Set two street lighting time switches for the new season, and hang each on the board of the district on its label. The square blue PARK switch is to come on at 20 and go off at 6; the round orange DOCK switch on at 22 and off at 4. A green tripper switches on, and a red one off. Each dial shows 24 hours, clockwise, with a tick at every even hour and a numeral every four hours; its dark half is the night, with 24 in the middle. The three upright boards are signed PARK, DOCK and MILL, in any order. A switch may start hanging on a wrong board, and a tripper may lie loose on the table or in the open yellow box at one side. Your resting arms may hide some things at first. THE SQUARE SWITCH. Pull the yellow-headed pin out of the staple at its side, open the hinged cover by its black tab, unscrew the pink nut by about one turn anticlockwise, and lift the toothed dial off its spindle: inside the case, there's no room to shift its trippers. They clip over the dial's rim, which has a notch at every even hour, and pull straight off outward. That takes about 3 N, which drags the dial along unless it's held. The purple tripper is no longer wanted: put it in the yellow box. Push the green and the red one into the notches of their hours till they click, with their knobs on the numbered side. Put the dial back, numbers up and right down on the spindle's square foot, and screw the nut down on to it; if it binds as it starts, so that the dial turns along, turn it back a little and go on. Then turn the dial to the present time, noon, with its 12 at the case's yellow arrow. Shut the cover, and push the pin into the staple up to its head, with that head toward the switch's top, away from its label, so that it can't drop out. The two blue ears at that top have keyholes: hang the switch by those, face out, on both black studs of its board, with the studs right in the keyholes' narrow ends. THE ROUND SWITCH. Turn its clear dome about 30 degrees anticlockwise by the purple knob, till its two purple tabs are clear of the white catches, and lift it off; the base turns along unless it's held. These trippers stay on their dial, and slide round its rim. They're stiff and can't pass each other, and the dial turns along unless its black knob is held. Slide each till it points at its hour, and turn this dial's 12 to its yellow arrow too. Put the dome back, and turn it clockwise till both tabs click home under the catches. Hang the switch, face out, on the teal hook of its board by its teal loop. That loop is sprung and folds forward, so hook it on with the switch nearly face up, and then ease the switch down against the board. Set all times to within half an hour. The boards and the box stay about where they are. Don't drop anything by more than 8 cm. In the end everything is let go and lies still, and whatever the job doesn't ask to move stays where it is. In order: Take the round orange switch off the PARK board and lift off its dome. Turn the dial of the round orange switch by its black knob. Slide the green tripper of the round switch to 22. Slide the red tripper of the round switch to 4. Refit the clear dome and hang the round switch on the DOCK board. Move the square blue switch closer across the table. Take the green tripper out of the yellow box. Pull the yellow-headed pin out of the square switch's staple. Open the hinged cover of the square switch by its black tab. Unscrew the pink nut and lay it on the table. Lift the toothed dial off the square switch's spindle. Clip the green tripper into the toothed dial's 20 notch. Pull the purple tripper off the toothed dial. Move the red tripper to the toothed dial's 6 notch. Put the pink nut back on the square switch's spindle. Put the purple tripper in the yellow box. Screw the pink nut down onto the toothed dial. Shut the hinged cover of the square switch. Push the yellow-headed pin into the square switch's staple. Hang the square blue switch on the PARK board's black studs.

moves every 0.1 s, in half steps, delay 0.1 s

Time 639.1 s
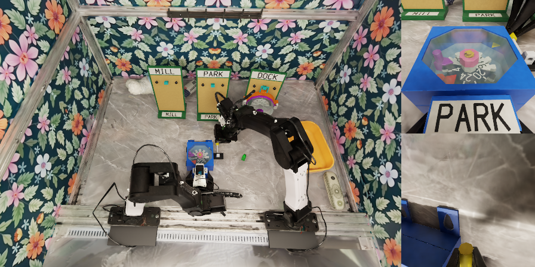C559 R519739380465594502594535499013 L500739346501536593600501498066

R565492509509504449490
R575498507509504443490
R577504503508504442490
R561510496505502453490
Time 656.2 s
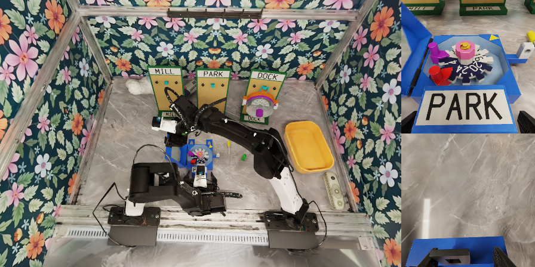C559 R467710368440580502507502600055 L500741345503539592600503496092

R505478480503490500500 L495478485506494497500
R519462485501492499500 L498466460506494497500
R534446493 L502454442506492497500
R541428497 L497452435506492497500
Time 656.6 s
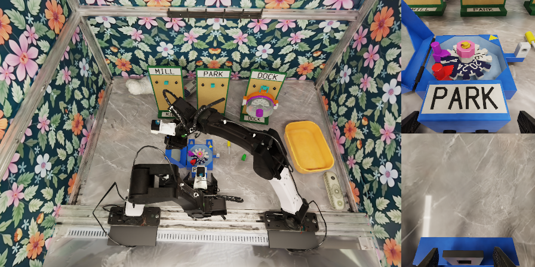C559 R467711365442581500503502600055 L501739342503539592600502496092

R559432501499514501500 L482462461503504508500
R578442504494530500500 L470474486502516524500
R592462506488542495500 L472478504500528530500
R594480511487550491500 L493472507497538530500
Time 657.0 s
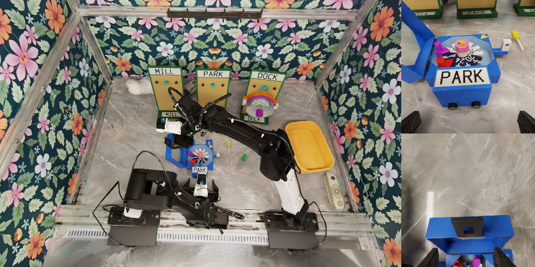C559 R475707364444583501508504600055 L500734334506539592599506491092

R590490515485552489500 L512476505495542528484
R592496512485554486500 L519480504494546530484
R595494512485556486493 L523486502493548531475
R597492510485556486493 L523484502491548530483
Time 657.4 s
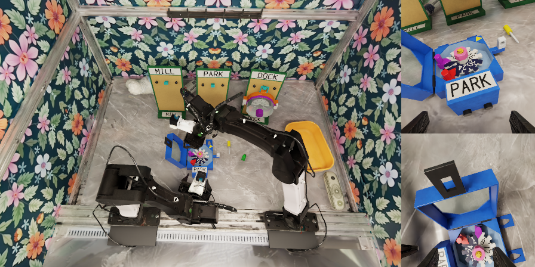C559 R488708365452588507531510595053 L497731335517542589594521472073

R599492510485556486492 L526484502491550530475
R601496509485556486500 L525484499491550530483
R601498506485558486494 L524484498491552530484
R602500505484556485500 L523484496491552530492
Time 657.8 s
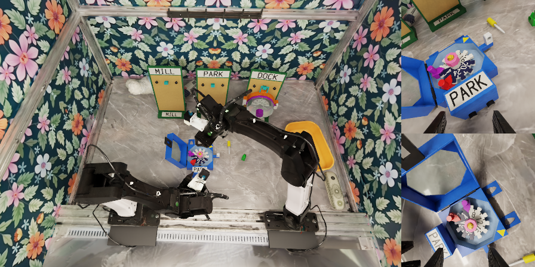C559 R501710366462592511555513583044 L498728336528549582581534452042

R601498503484556485494 L521486495491554530500
R601498503485556484500 L520488494491554530500
R603502500485556484495 L517490494490554532500
R603502497485556484500 L512492492490554532500
